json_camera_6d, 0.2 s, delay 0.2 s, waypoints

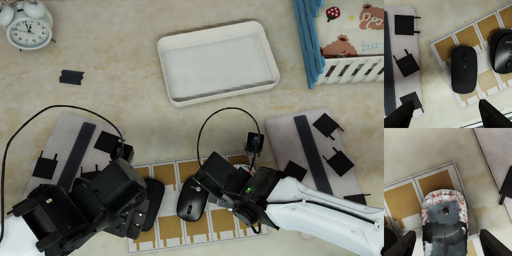R 108 126 848, 8 2 100, 98 18 -8, 78. L -140 141 762, 10 5 99, 95 30 -11, 81. Camera 868, 1 -39 -92
{"right": {"position": [0.108, 0.126, 0.848], "rotation": [0.183, -0.983, 0.006, 0.980, 0.182, -0.083], "gripper": 0.078}, "left": {"position": [-0.140, 0.141, 0.762], "rotation": [0.303, -0.953, 0.021, 0.948, 0.299, -0.113], "gripper": 0.081}}

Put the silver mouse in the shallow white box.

{"right": {"position": [0.103, 0.127, 0.862], "rotation": [0.176, -0.984, 0.018, 0.982, 0.175, -0.066], "gripper": 0.051}, "left": {"position": [-0.139, 0.142, 0.763], "rotation": [0.306, -0.952, 0.020, 0.947, 0.301, -0.115], "gripper": 0.080}}
